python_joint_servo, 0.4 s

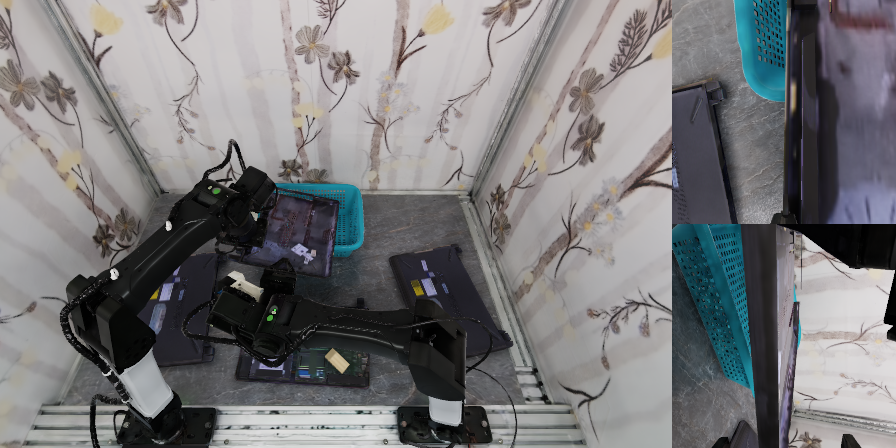R joints 74 105 87 -43 66 -22, 258 50 247, 93 -7 -36, 34 -18 92, 54. L joints -30 102 104 -75 -15 -21, 360 147 237, 39 10 -91, -11 -98 -15, 2. Camera -131 -60 885, 64 -1 -77, 0 -100 1
right.servo_j([1.295, 1.833, 1.527, -0.745, 1.159, -0.391])
right.gripper.move(0.054)
left.servo_j([-0.525, 1.777, 1.817, -1.304, -0.262, -0.369])
left.gripper.move(0.002)

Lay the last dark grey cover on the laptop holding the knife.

right.gripper.move(0.055)
left.servo_j([-0.531, 1.767, 1.824, -1.201, -0.307, -0.366])
left.gripper.move(0.000)
